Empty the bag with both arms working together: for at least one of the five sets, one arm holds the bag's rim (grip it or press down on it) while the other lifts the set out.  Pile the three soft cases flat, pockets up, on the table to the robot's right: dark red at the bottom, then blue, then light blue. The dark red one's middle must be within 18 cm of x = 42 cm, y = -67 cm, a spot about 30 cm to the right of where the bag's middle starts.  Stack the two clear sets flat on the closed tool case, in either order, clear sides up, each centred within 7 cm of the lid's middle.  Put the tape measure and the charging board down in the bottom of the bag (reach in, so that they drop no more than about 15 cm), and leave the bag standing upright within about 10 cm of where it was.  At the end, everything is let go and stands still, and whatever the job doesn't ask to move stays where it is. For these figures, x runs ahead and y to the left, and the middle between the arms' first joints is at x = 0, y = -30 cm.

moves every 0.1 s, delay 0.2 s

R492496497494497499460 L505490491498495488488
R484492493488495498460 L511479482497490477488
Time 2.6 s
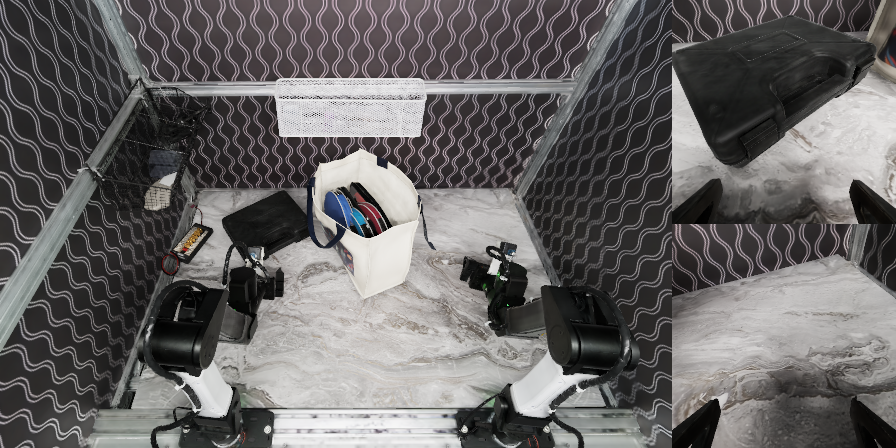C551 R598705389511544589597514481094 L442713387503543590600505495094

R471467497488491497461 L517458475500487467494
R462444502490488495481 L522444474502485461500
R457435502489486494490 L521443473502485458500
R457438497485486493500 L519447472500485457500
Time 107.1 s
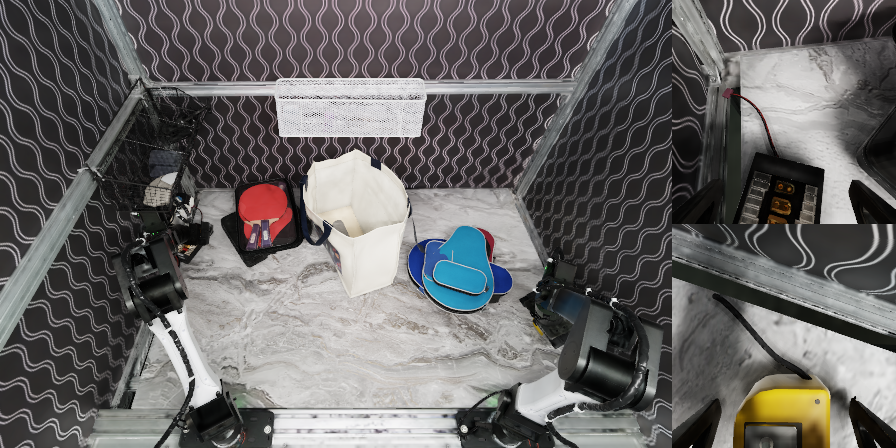C551 R636718351542590513534498406093 L385714427510560579599502486093

R499501500500500501493 L500532493492501498493
R500500500500500501486 L499532494493501498486
R500500501500499500486 L499532494493501498486
R500500501500499500486 L500530493494500498486
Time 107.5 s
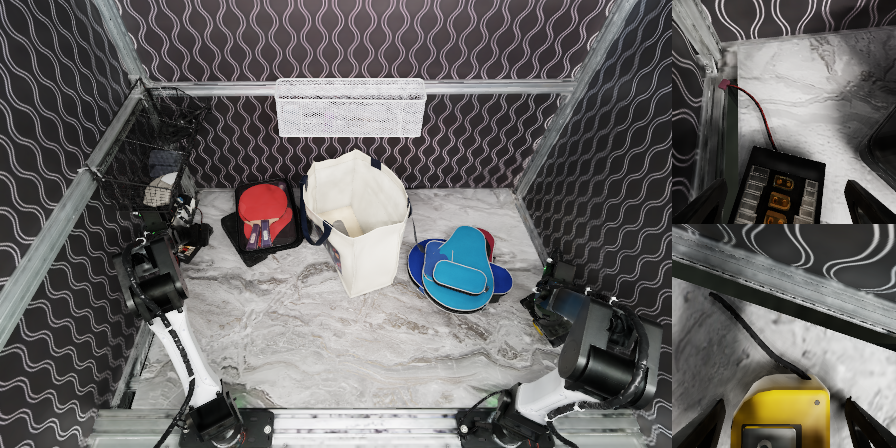C551 R636718351542590512534497406085 L385716427510563577599502486084

R500500501500499500486 L502521494495500498486
R500500501500499500486 L503521492495500497486
R500500501500499500486 L504521492494500497486
R500500501500500500486 L503520492494499497486
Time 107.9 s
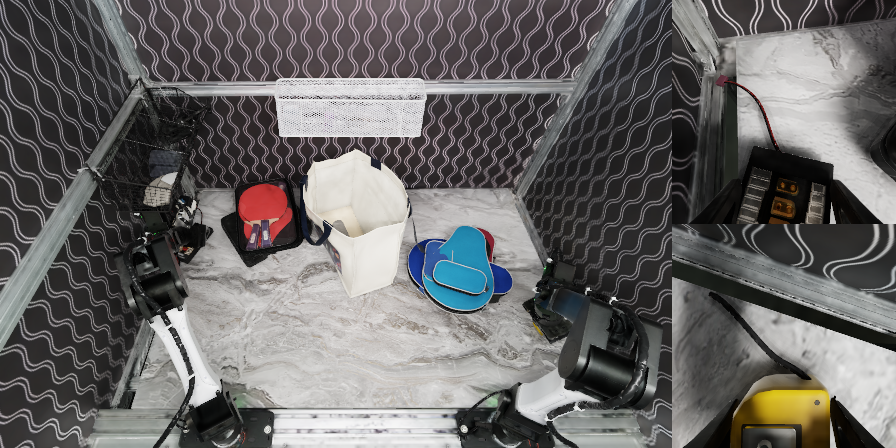C551 R636718351542590512534497406063 L385718428510563577599503485063

R500501500500500500486 L503519491494498497486
R497487495498500502486 L503513487495498497486
R494474491495500503493 L504508484495497497486
R495456493497500502493 L506504473497498497486
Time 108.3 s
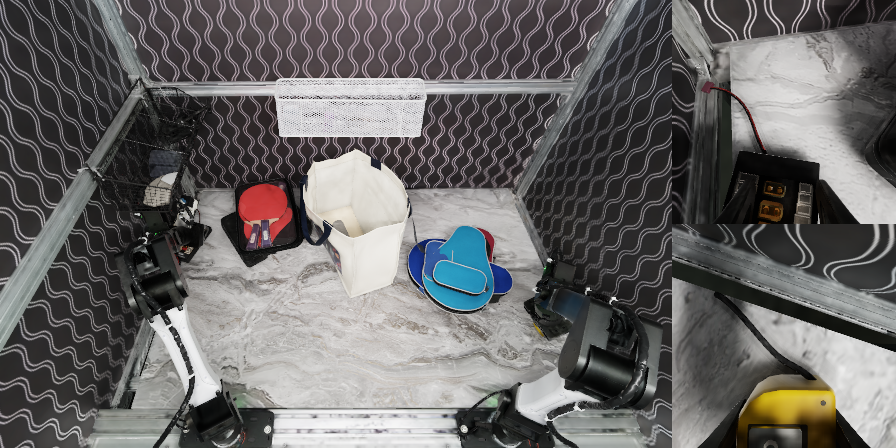C551 R636718351542590512534497406053 L386718429512562578598503482043

R498441499500500500493 L510500462498499497486
R500442503503500499490 L514499449498499497486
R500451503503500499490 L514497443499500497486
R498472498 L514494440500500497488
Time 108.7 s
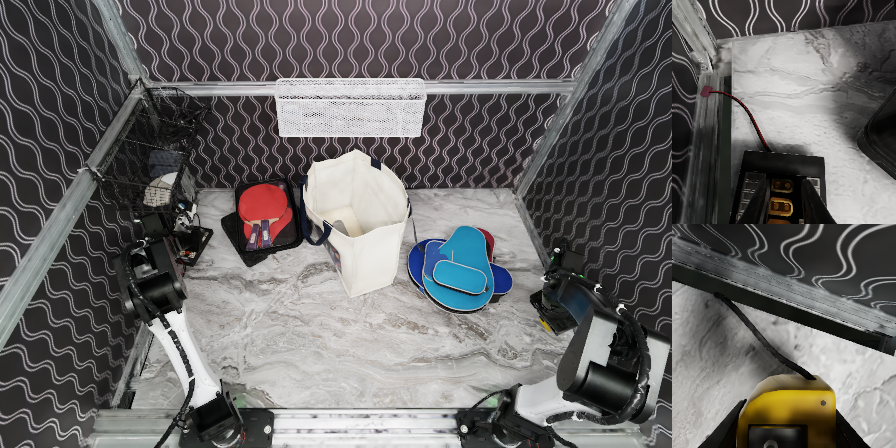C551 R636707351541591511534496406053 L387718423511560579599502485022

R497485496 L513491440501500497490
R497490497 L513485444502500497494
R499490499 L512479450503501498494
R500489502503500499490 L511472462503501498494
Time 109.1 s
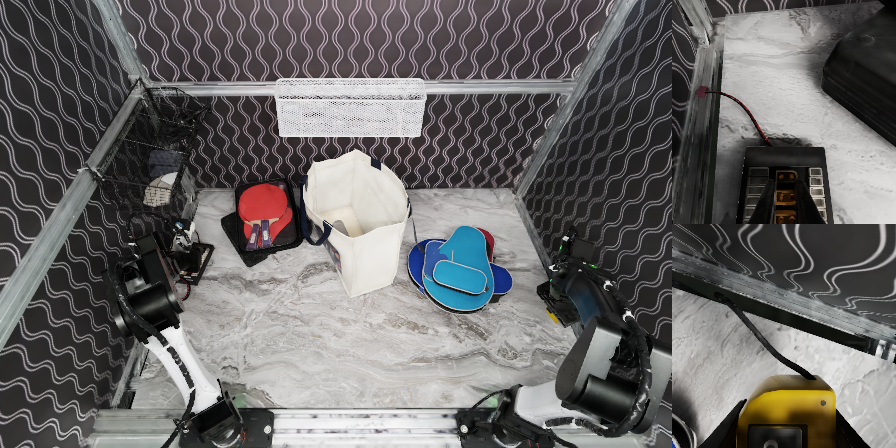C551 R636700352540591510534495406053 L390718405511560579599502486015

R500488503504500499490 L509466472504502499490
R500489504504500499490 L506467486505502500490
R501491503503500499490 L503468496506502501490
R500496502 L501469503508503503490
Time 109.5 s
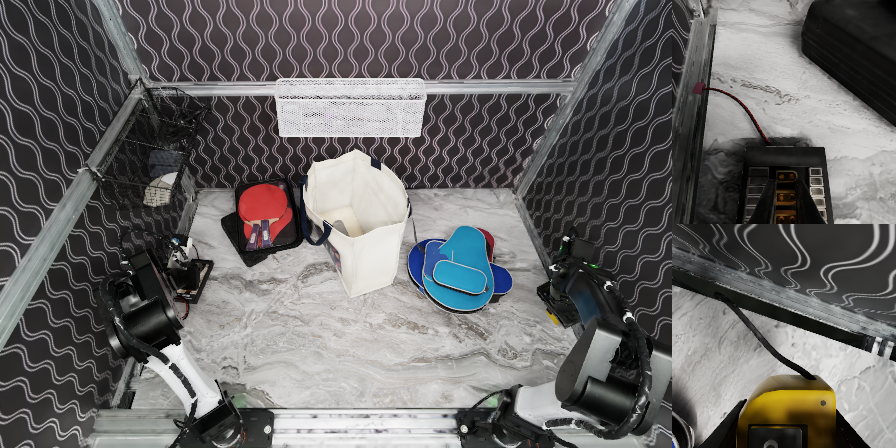C551 R636699351540591510534496406053 L393717391512563576599497487015

L500469505509503503490
L500469505509503503490
L500469505509502503490
L499470506509502504490
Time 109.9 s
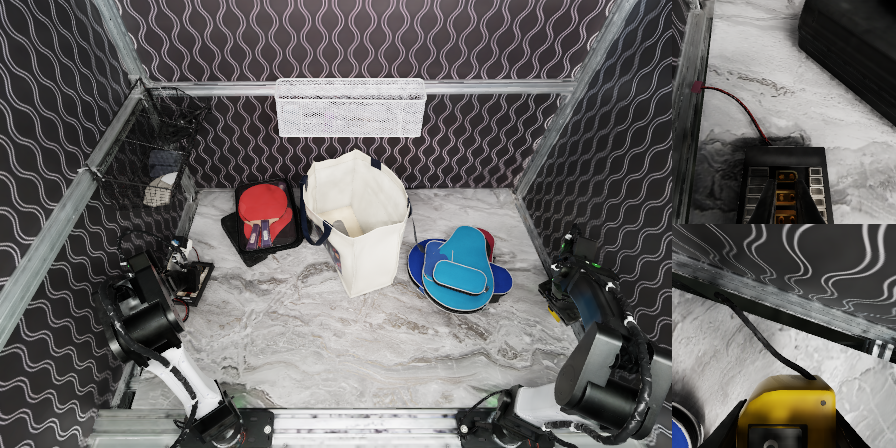C551 R636697352541590512534497406053 L394717390513564575599495487015

L498472509510502504490
L496477509509502504490
L496485508506501503490
L496491506504501503490
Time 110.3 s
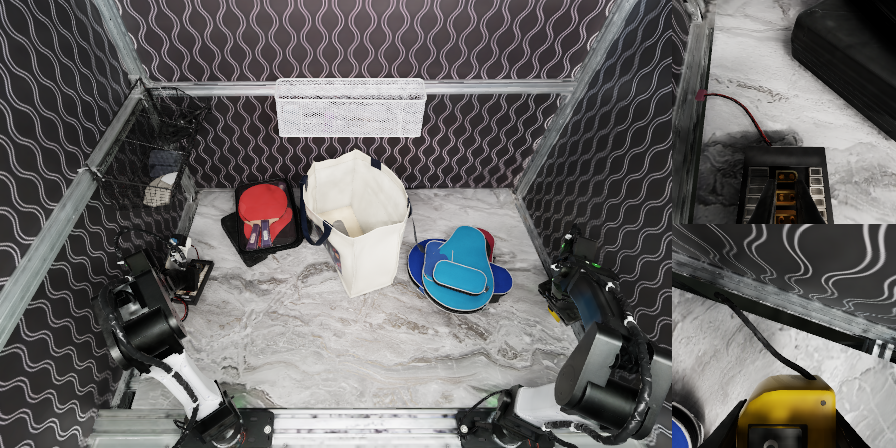C551 R636697352541590512534497406053 L395713389514562577599496486015

L497494505503500502490
L497495504502500502490
L497496503
L498497502
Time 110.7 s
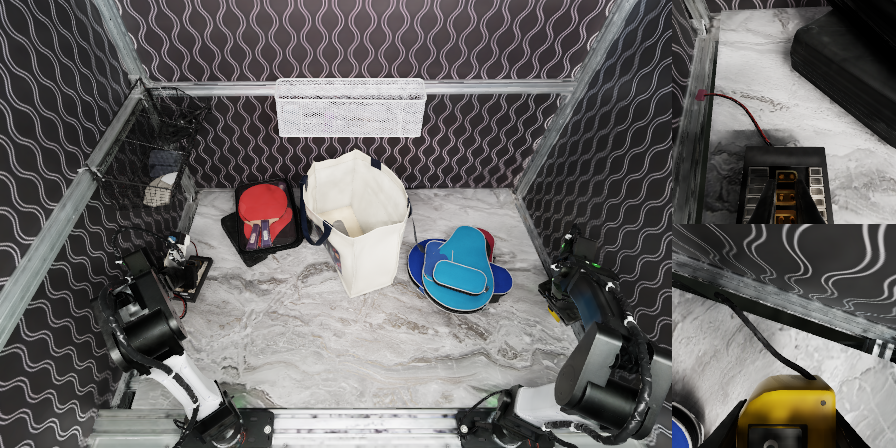C551 R636697352541590512534497406053 L394711390513559579599498485015

L498498502
L499498502
L499498502
L499498501
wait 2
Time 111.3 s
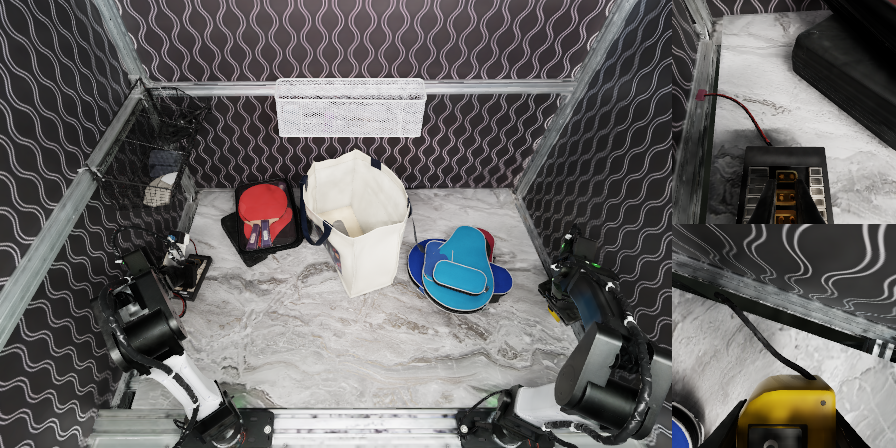C551 R636697352541590512534497406053 L394710391513559580599499485015

hold
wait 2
R484492506500496502490
R468483512500492504490
R450468525503486505490
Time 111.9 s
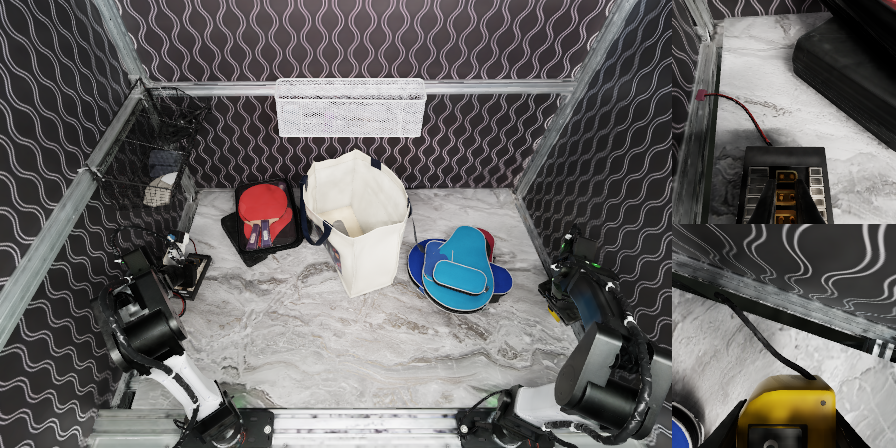C551 R636697352541590512534497406053 L394709391513558580599499485015

R441454534507483506490
R437448537508482506490
R435449536508482507490
R435453534506482507490
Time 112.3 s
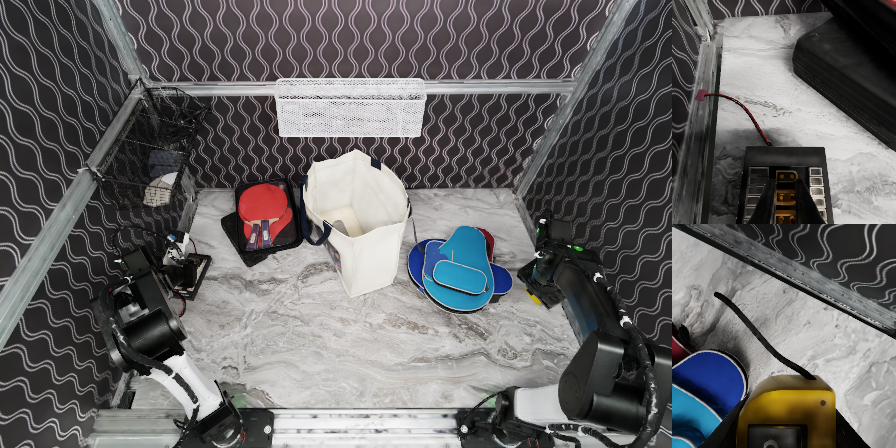C551 R620688362534591523550503414053 L394709391513559580599499485015

R434459533504482507490
R434464534503482507490
R433465534503481507490
R432464535505481507490
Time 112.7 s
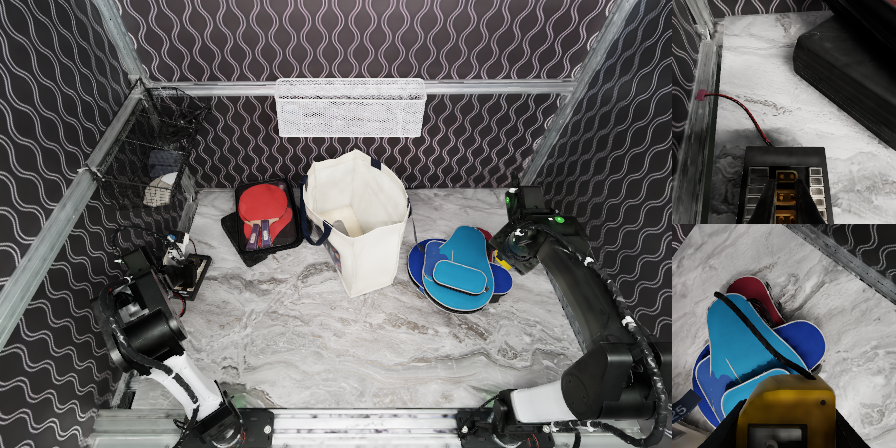C551 R597670376522589540568516429053 L394710391513559580599499485015

R431463536506480506490
R429466537506479506490
R428469538506478506490
R426474538506477505490
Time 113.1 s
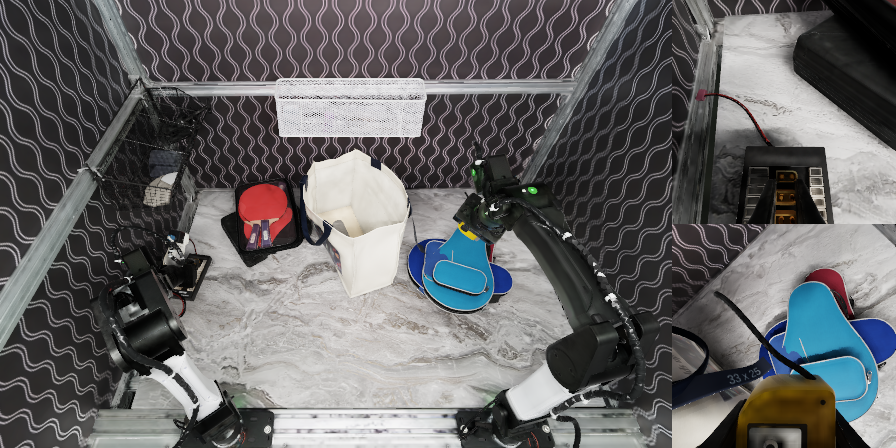C551 R573656389506586551581526447053 L394710391513559580599499485015

R423478538507475505490
R420488537507473504490
R418497537507472504490
R422521531503473501490
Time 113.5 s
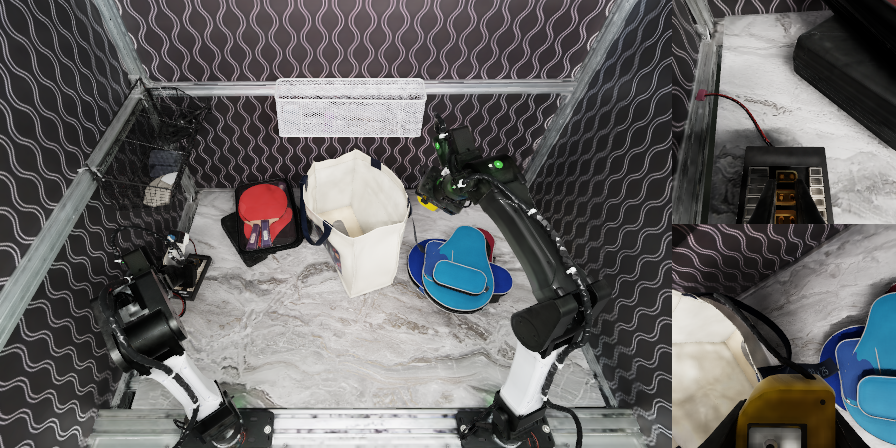C551 R548646402487581558588536470053 L394710391513559580599499485015

R425539527499474499490
R439562515492479495490
R451574507488483493490
R468584494483488491490
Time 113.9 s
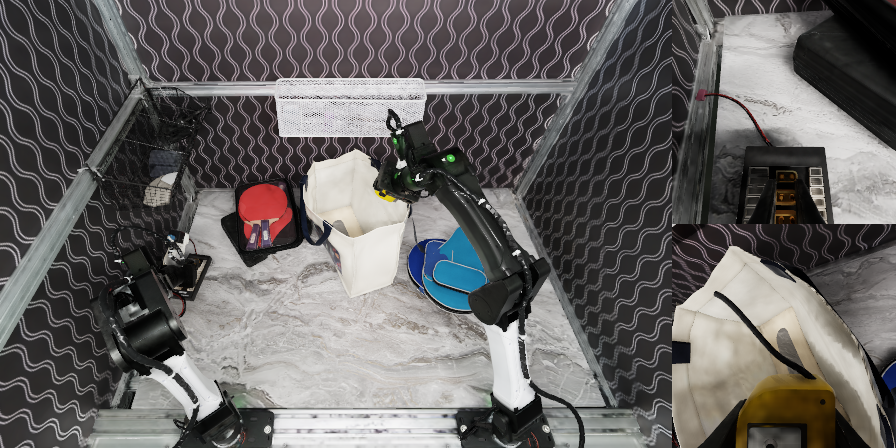C551 R523653412471579554592538493053 L394710391513559580599499485015

R478584490482492491490
R487576488483496491490 L511499486506507507490
R491571487484498492490 L523498472511515513490
R495560487486499493490 L538498455512520518490
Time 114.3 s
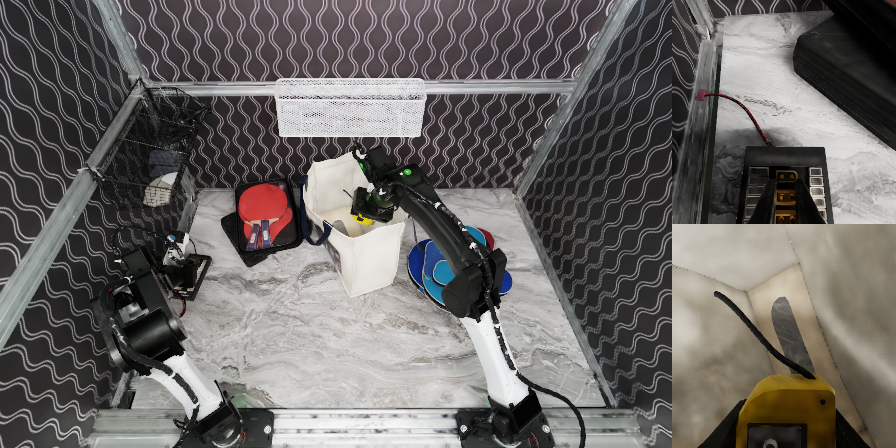C551 R512678411474589537596529497053 L394709391513559580599500485015

R498551488488500494490 L545496448512523521490
R499541490490500496490 L547485456511525524490
R500538490491500496490 L547477465510525526490
R500530493493500497490 L547470476507525527490
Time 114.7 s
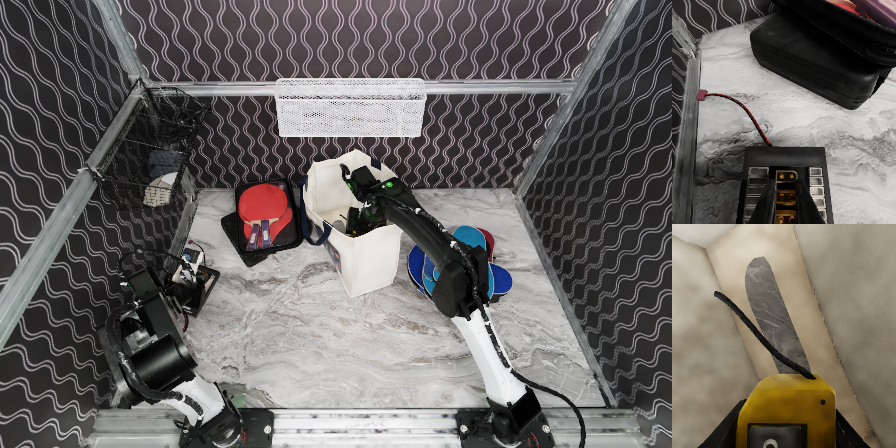C551 R510695408480595524598521495053 L404707378516554583594518470015

R499522496495500498490 L552472480503524526490
R498515498497500499525 L550473488499521526490
R498512498497500500525 L544472495497519527490
R499510498498500500517 L539464508497517529490
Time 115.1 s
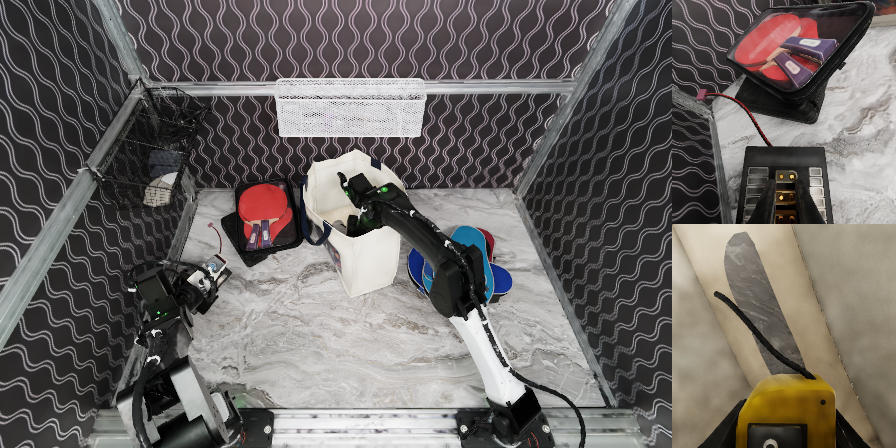C551 R510701406483597520598518494057 L419690372521546586573551454015

R499510498 L535458516499515531490
R501496499502492497500 L535458521499514532490
R502478501506485496500 L534460524499512533490
R505448504515477493500 L534465528497512534490
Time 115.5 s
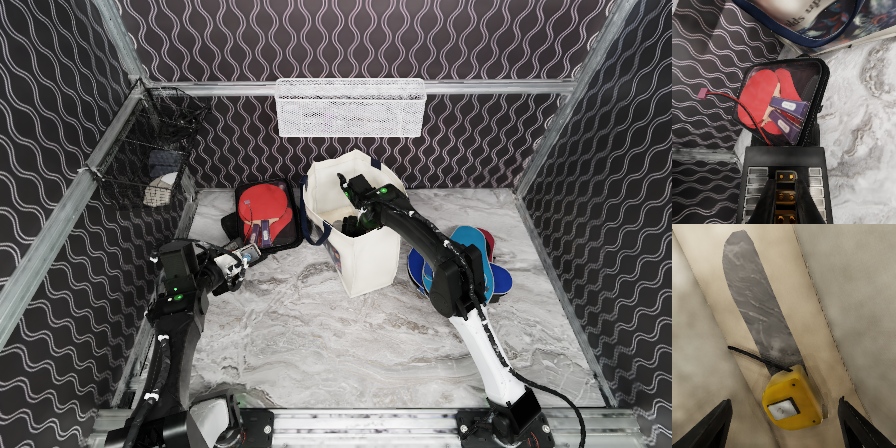C551 R510702406483597520598518494077 L436671377527548583542572445015

R508423507523471490500 L535469530497511536490
R517403499528471487500 L537473531497511537490
R525385490531472485500 L538477531498511537490
R543382476528479487500 L539484533497511538490
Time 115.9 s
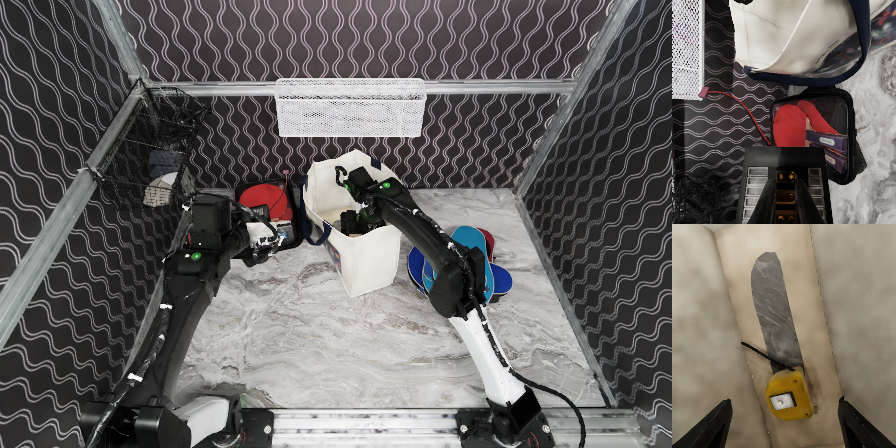C551 R509692407483595528598513515077 L453651386527552581506583445015

R556391467525484489500 L540489535496512539490
R573419458517492491500 L542503537494512539490
R579437459514496494500 L543514538492513539490
R587455460511501498500 L543538537489512536490
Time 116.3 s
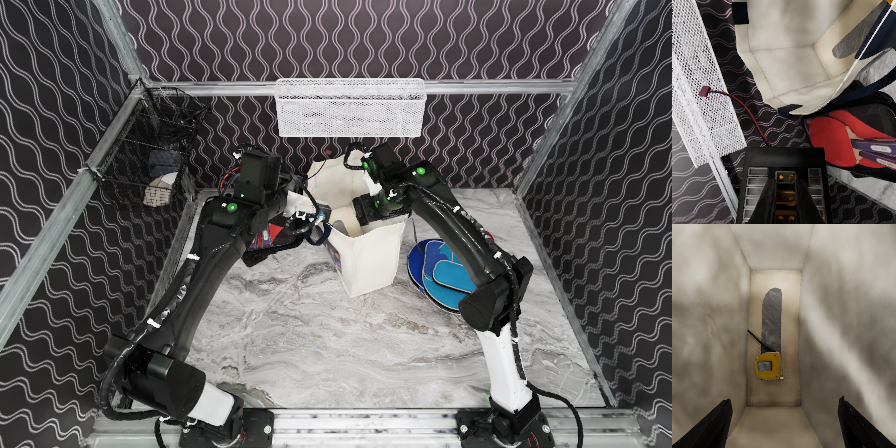C551 R519660397484587546593498537077 L472637397522557579469581451015

R588464459510504501500 L543555537486512534490
R586471455509505503500 L538574532484511529490
R582474453509505505500 L534583528483510524490
R580479451509507506500 L527590518481509518490
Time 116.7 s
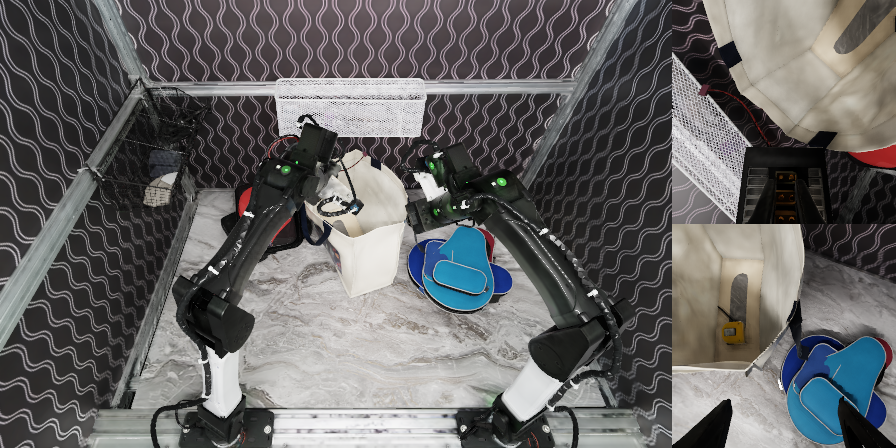C551 R548647382488584553594492533077 L491642410516566574439565455015

R578485451509507506500 L525590513480509513490
R572489453509509505500 L521591503478508508490
R567492456509510504500 L519594496476508505490
R551495464507508502500 L515590488475507503490
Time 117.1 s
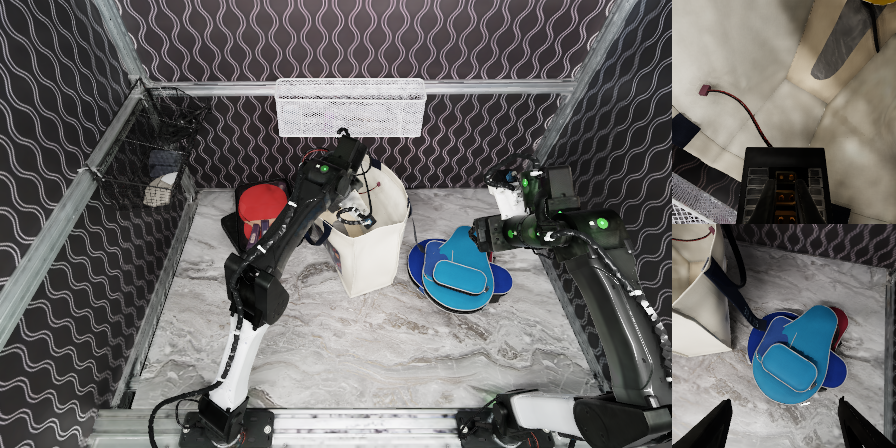C551 R578641366493579561599496517077 L501665418511579561425547453015

R539498471505507501500 L511585485475506502490
R517499483503501500500 L506575483477504501490
R503500492502497500500 L503567483479503501490
R495499496502495500500 L501560483481502502490
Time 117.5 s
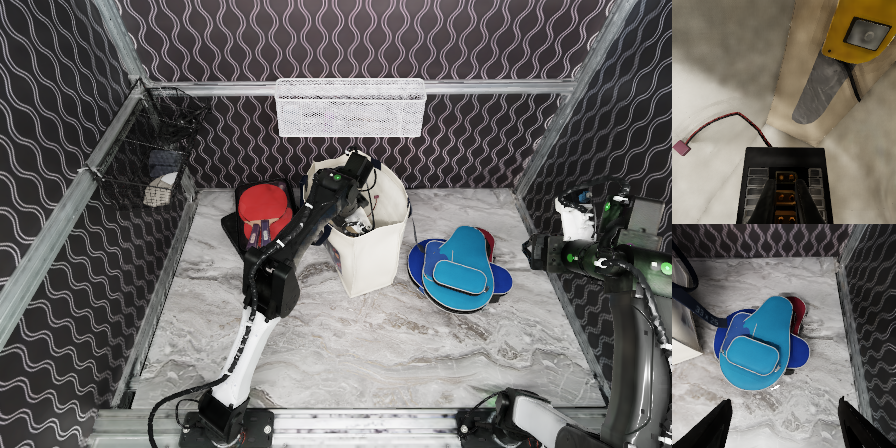C551 R599640355503575566600498498077 L506686416514589544421537450015

R495499497502496500500 L498559483481502502490
R496498496502497500500 L496553484483501503490
R497498496502497499500 L495544487486501504490
R497497497 L494535489489500504490
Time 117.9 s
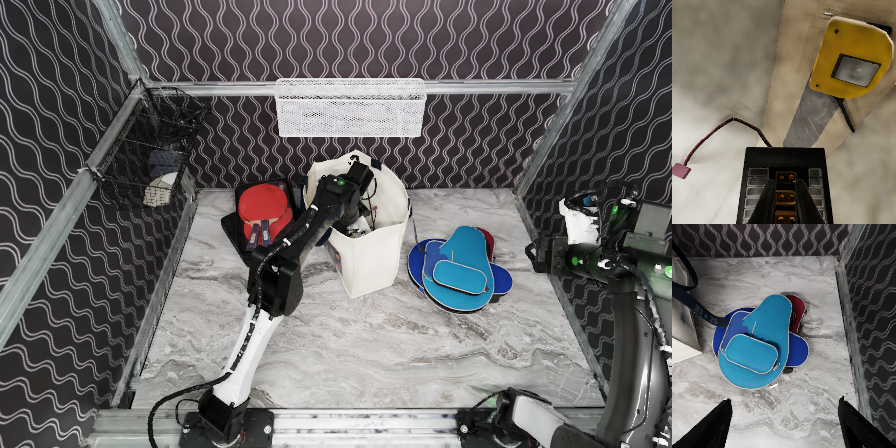C551 R599640354501575567600499500077 L508695414516593534421533449015

R498498498 L494532490490500504490
L494530491491500504490
L494530491491500503490
L495527492492500503490
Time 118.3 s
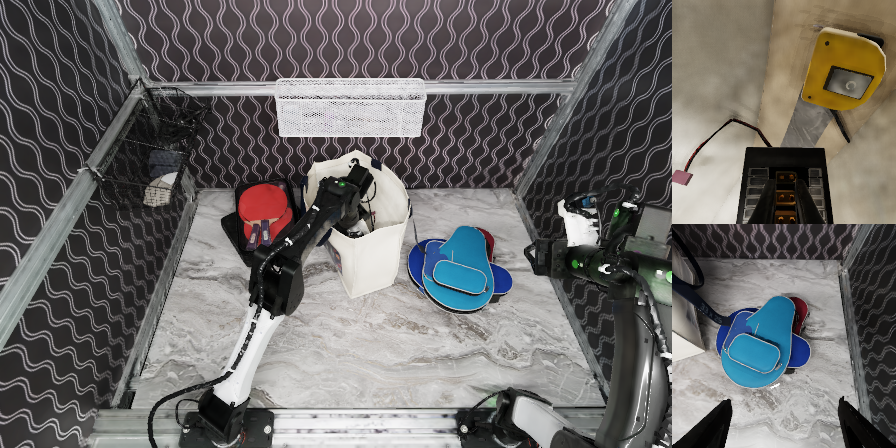C551 R598639353500573568600498502077 L508698413516594531420531448015

L495520494494500503490
L497510497497500502490
L499502498
L500497500
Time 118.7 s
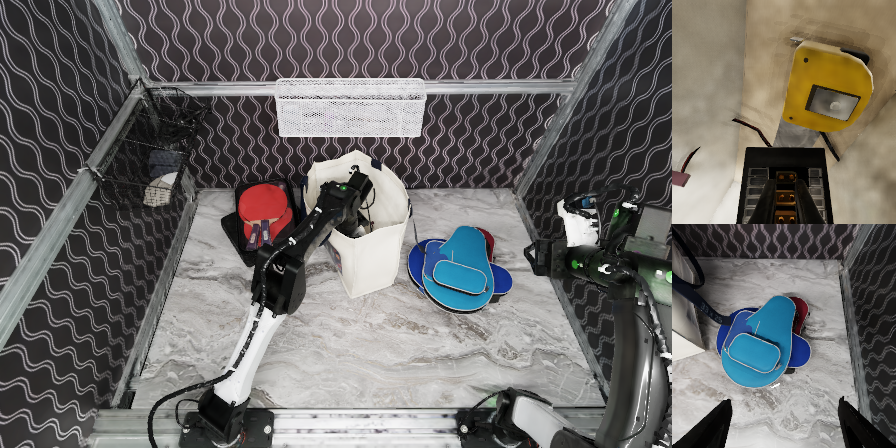C551 R598640353500573568600498503077 L507705411514596524419525446015

L500497501
L500497501
L500496501
L500496501
L501495501
L501495502
L501495502
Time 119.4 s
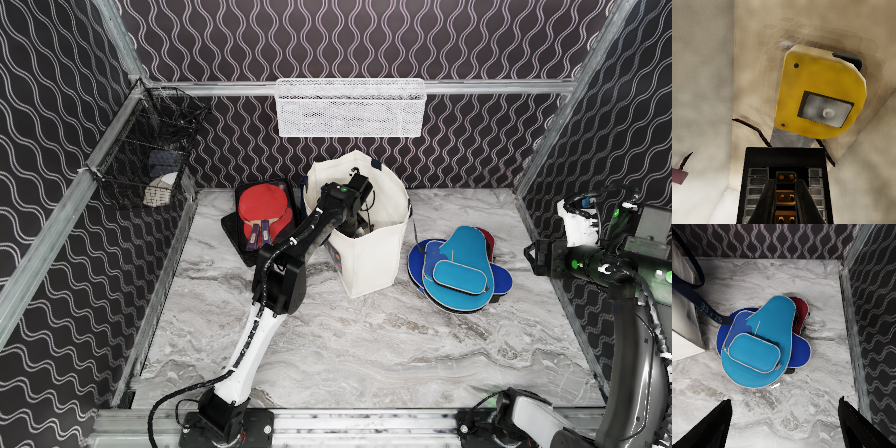C551 R598640353500573568600498503077 L507706411513597523419523446015

L501495502
L501495502
L501495502
L501495502
L501496501
L501496502
L500496501
L500496501
L500496501
L500496500501499499530
L500496500501499499530
L499497500500499500522
L498502497
L497508496497500502500
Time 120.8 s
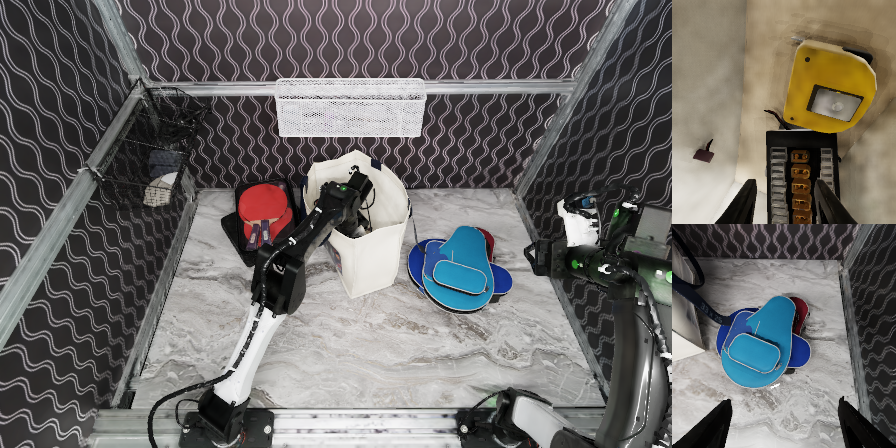C551 R598639353500573568600498503077 L507704412514596525420526447044

L498509496497500502500
L496495503503499503500
L495481509508498503500
L493458515516497504500
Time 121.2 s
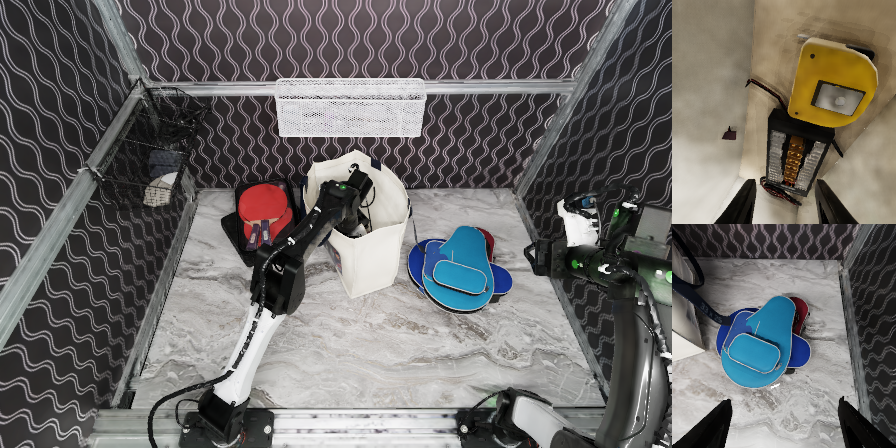C551 R598640353500573568600498503077 L507703412515595526420527447044

L494436519523496503500
L491411518528494501500
L489396517531493499500
L485395507529492495500
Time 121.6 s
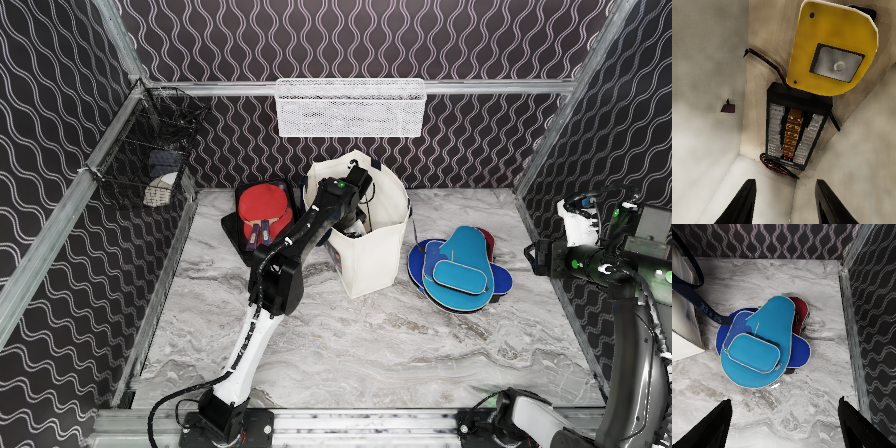C551 R598640353500573568600498503077 L504695415508593537420528447044

L480400500526490493500
L473408490523488486500
L468415484521486480500
L458435475517485475500
